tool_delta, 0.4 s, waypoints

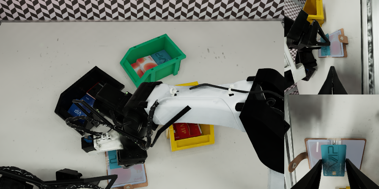R -48 677 289, -23 97 -5, -17 1 99, 53. L -116 652 211, 49 65 58, 4 65 -76, 0. Camera 715, 0 81 58, 100 0 0

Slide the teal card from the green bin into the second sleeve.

R497502512500500502496 L500500500500500500500
